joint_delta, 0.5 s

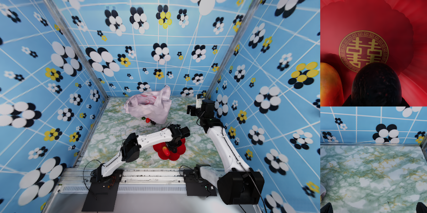R joints 1 71 59 -18 0 -1, 396 -304 254, 86 1 -50, 1 -100 0, 92. L joints -68 140 128 -74 3 -92, 176 -149 47, -5 -6 -100, 41 -91 4, 48. Camera -47 -53 799, 64 0 -77, 0 -100 0

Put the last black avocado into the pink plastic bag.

L573297491396436681457
